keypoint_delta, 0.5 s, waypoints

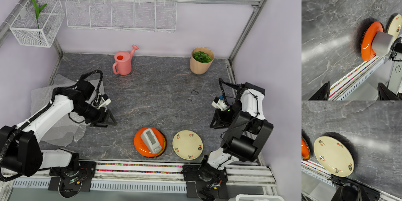R 316 784 362, -41 90 -11, 91 42 3, 21. L -171 773 362, 63 77 -12, 75 -64 -14, 66. Camera 901, 2 84 54, 100 -3 0

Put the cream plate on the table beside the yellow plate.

done
